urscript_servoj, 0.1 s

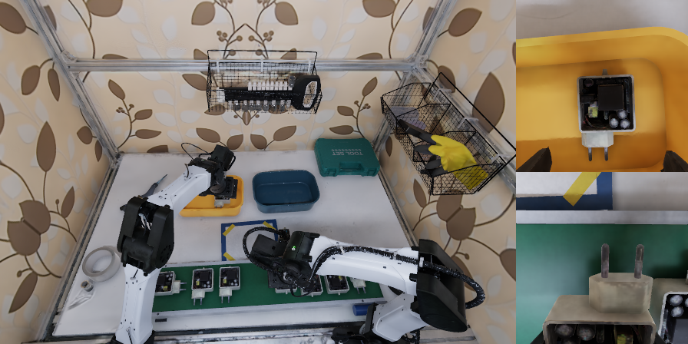R joints 61 87 60 -59 9 63, 154 -84 96, 17 -2 -98, -4 -100 1, 59. L joints -26 127 107 -48 -8 -16, 479 98 90, 40 -4 -91, -15 -99 -2, 80. Camera -107 30 867, 65 -7 -76, -9 -100 2
servoj([1.0645, 1.5257, 1.0497, -1.0336, 0.1653, 1.0954]) # right
rq_move(97) # right
servoj([-0.4486, 2.2129, 1.8618, -0.8351, -0.1406, -0.2764]) # left
rq_move(40) # left

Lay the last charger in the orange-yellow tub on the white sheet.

rq_move(206) # right
servoj([-0.4418, 2.2027, 1.8586, -0.7989, -0.1411, -0.2995]) # left
rq_move(39) # left
